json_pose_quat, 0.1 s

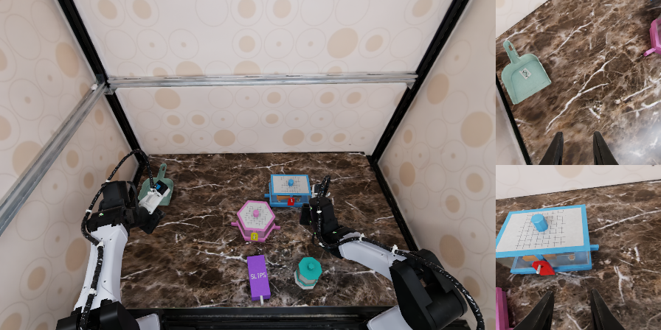R 406 -174 117, 85 3 -53, -2 -100 -9, 36. L 321 343 198, 60 -21 -77, -52 -83 -18, 27. Camera -109 38 907, 67 2 -74, 2 -100 -1
{"right": {"position": [0.406, -0.174, 0.117], "rotation": [0.036, -0.875, 0.030, -0.482], "gripper": 0.036}, "left": {"position": [0.321, 0.343, 0.198], "rotation": [0.008, 0.896, -0.288, 0.339], "gripper": 0.027}}

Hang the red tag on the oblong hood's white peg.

{"right": {"position": [0.389, -0.194, 0.121], "rotation": [0.057, -0.890, 0.042, -0.450], "gripper": 0.037}}
